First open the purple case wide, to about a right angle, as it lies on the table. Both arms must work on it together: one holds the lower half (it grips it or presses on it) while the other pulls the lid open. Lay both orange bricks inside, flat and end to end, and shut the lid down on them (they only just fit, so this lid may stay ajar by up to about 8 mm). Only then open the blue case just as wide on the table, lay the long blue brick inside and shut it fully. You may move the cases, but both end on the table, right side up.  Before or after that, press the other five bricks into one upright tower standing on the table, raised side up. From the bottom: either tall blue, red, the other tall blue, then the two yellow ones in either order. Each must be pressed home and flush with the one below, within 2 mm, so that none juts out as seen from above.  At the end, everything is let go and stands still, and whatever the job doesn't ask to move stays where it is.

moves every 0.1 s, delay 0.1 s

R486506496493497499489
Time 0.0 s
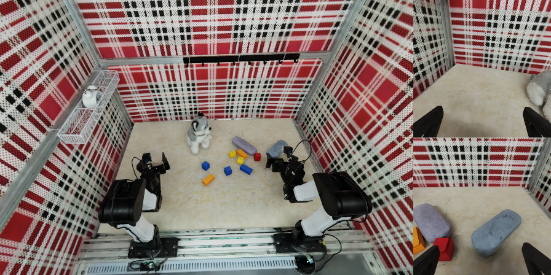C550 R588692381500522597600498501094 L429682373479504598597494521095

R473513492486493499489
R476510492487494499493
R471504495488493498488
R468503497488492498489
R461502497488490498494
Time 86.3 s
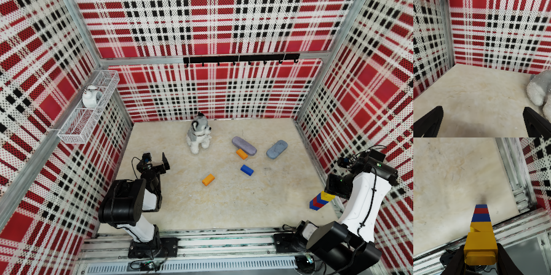C550 R620672320508598519593500464031 L429682373479504598597494521095

R515504503
R511505503501500501490
R510507503501501502490
R509509502
R508511501500501503490
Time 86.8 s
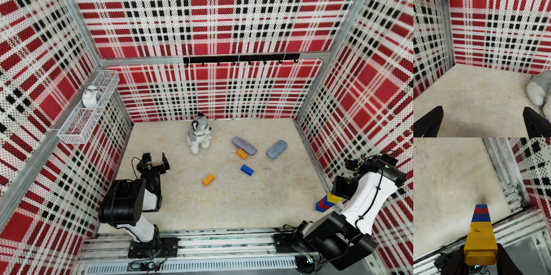C550 R626673318509598519592499460031 L429682373479504598597494521095

R506513501499501503490
R505515500499501504490
R504516499498501504490
R503514500499501504490
R501511501499500503490
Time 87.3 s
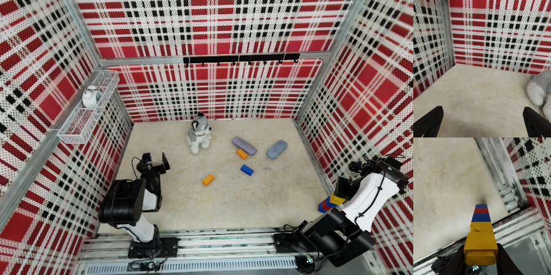C550 R629674317510598519590499457031 L429682373479504598597494521095

R500510502499500504490
R499510502499499504490
R499510502499499504490
R499510502499500504490
R499508502499500503490
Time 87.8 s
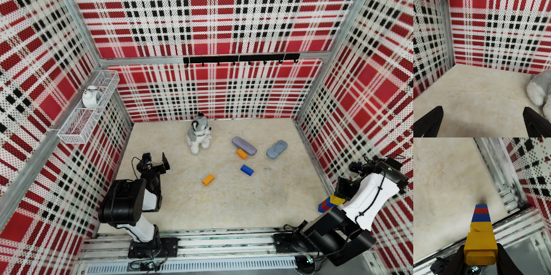C550 R629676317510598519590499457031 L429682373479504598597494521095

R499504501
hold
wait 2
R500503501
R501505501
R500507500
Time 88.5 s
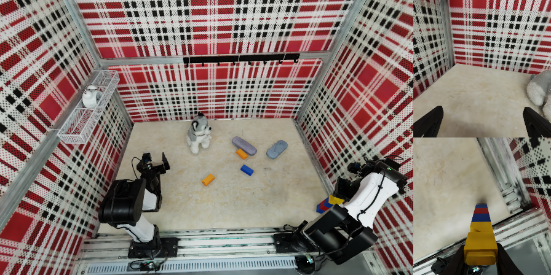C550 R629678318508598518591501457031 L429682373479504598597494521095

R500507500
R496509496498500503490
R493509492495500505490
R490513490494500506490
R487516488492500508490
R492511493495500505490
R497505498499500502490
R499502499500500500490
R500500500500500500490
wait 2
R500500500500500500534
R500500500500500500534
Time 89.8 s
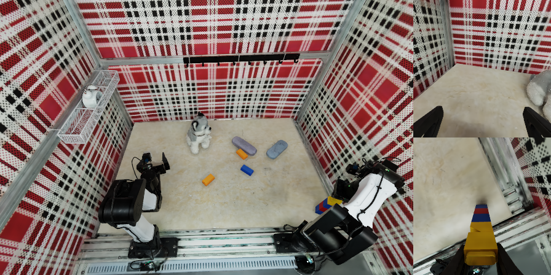C550 R629679318507598518591501457033 L429682373479504598597494521095

R500500500500500500529
hold
hold
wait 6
R495488500
R491475500500499501500
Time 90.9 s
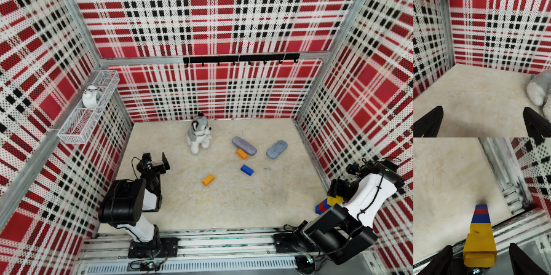C550 R629679318507598518591501457063 L429682373479504598597494521095

R488462507502498498500
R488453514504496495500
R483455520506494494506
R482456522506495493506
R480459526507494493506
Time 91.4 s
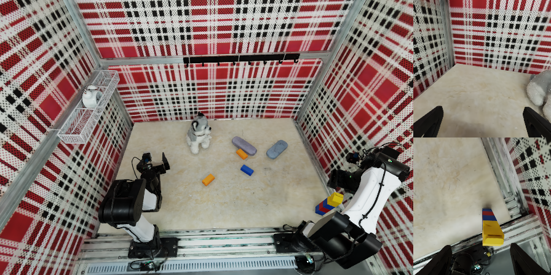C550 R625666324510596525594499465067 L429682373479504598597494521095

R480459529507493492500
R481465530506493493500
R482471530506494494500
R486476526505496494500
R486478527506495494500
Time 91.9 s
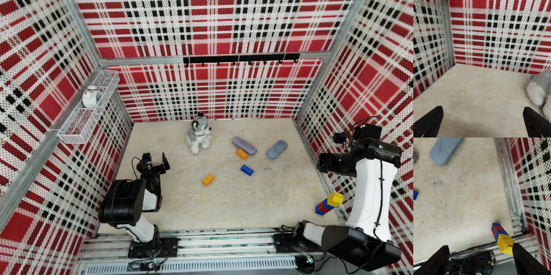C550 R614653337510593536598496482071 L429682373479504598597494521095

R486478531507494494500
R484478535509493494500
R492481527508496495500
R491482529509496496506
R488482532509494496506
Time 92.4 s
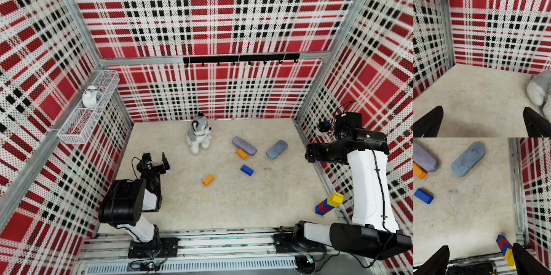C550 R605648347507591541600494494072 L429682373479504598597494521095

R481482540510491496500
R486484533509493496500
R487486534510494496500
R485486535510493497500
R479485542511490497500
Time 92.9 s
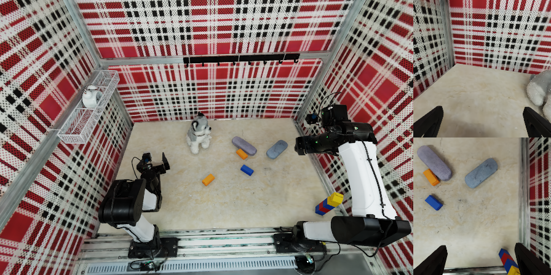C550 R596647357502589546600494507077 L429682373479504598597494521095

R485486536510493498500
R483489536510492498500
R480491537510490499500
R474492542510487499500
R480492537510489499500
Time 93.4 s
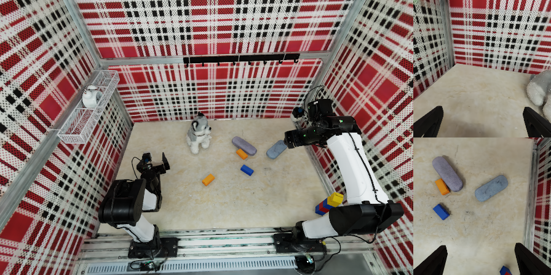C550 R588648368497587550598493519077 L429682373479504598597494521095

R479494536509489500500
R477495537510488500500
R472499541509486501500
R477498535508489501500
R477500535508489501500
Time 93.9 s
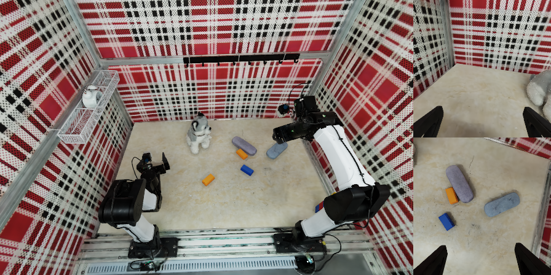C550 R579653380489586551594493533077 L429682373479504598597494521095

R476501535508488501500
R472505539508487501500
R478502533508489501500
R479506532507490501500
R478507532507489502500
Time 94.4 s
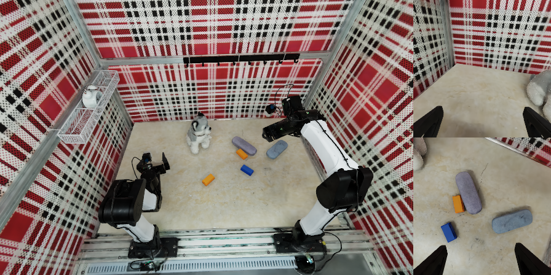C550 R571660389481585549589494545077 L429682373479504598597494521095

R475513536506488502500
R478510531506490502500
R479512529505491501500
R479512529506491501500
R477518531505489501500
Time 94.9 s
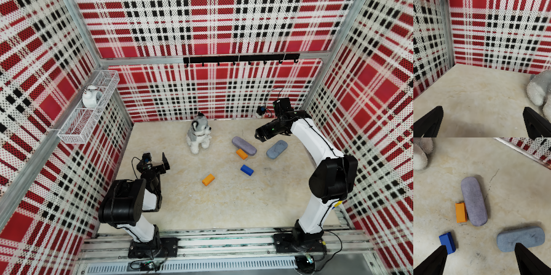C550 R564670397475585545584496554077 L429682373479504598597494521095

R481515527505491501500
R482517526504492501500
R482517526504492502500
R480523528503491502500
R483519524503492502500
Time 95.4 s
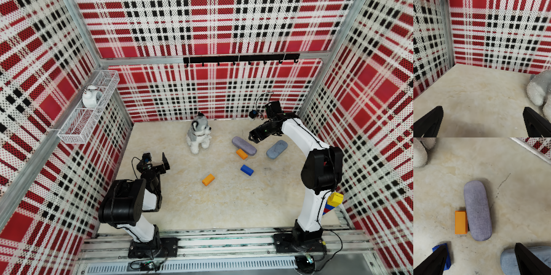C550 R559681403470586541579498562077 L429682373479504598597494521095

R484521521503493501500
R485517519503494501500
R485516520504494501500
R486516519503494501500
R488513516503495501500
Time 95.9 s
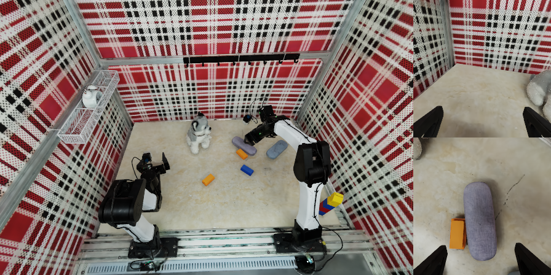C550 R555694408468588535575501567077 L429682373479504598597494521095

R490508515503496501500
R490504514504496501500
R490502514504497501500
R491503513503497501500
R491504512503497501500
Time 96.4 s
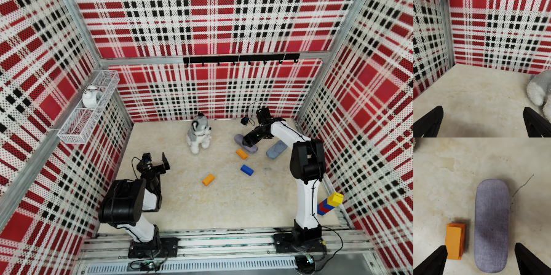C550 R553699410467588533573502569077 L429682373479504598597494521095

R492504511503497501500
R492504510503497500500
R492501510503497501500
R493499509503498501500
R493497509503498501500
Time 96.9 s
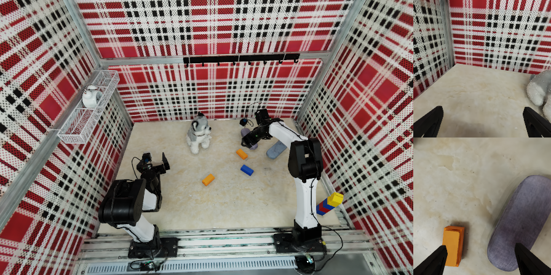C550 R553702410466589532572502570077 L429682373479504598597494521095

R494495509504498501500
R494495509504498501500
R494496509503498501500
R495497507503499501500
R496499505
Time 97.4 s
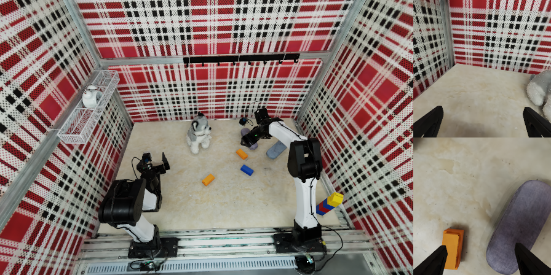C550 R552701412465588533571501570077 L429682373479504598597494521095

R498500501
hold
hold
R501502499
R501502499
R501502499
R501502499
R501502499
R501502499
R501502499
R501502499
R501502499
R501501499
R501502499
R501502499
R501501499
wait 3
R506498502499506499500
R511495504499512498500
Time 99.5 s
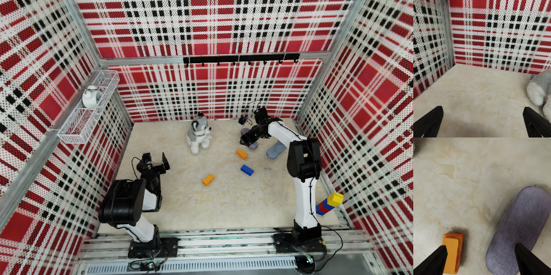C550 R551701413465587535571501571077 L429682373479504598597494521095

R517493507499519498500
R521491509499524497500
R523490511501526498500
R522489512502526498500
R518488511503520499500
